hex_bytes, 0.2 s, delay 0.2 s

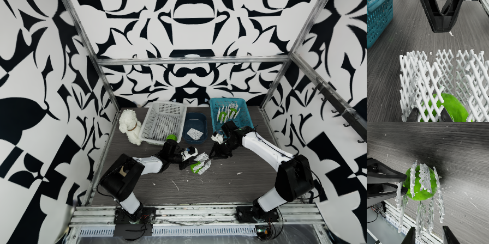R 156 772 381, -56 83 -9, 82 56 11, 30. L 63 818 383, 90 43 12, 13 0 -99, 19. Camera 907, 0 78 63, 100 0 0

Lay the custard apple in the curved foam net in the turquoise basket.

81280F8728057F6827A6C7FE7FF7FC800800800DDC
